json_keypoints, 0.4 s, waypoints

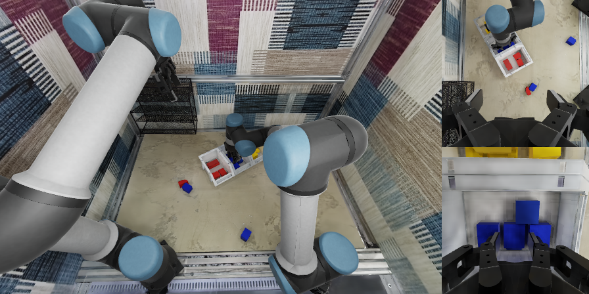R 496 -12 42, 0 0 -100, -87 -50 0, 40. L 440 199 520, 0 -28 -96, -100 0 0, 85. Camera -106 57 884, 63 -1 -77, -2 -100 -1
{"right": {"points": [496.9, -12.2, 162.4, 522.3, 2.6, 42.3, 470.6, -27.1, 42.5]}, "left": {"points": [439.7, 232.5, 635.4, 387.1, 199.1, 520.2, 492.0, 199.3, 520.0]}}

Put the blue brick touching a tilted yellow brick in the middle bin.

{"right": {"points": [467.3, -14.7, 242.9, 492.4, 0.7, 122.8, 441.7, -30.6, 123.0]}, "left": {"points": [439.8, 232.5, 635.7, 387.1, 199.0, 520.5, 492.0, 199.3, 520.3]}}
